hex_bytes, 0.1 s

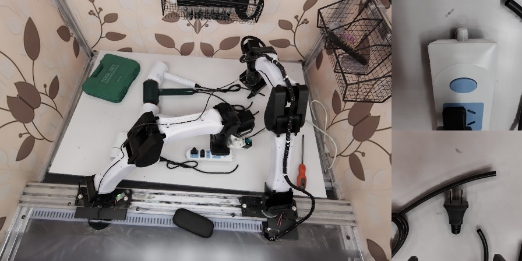R 260 754 613, 20 96 21, 63 3 -77, 54. L 93 777 324, -2 100 0, -2 0 -100, 14. Camera 833, 1 88 47, 100 -1 0

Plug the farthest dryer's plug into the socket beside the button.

7FF7FC7FE8008008006A07F57F373080084A812FFF
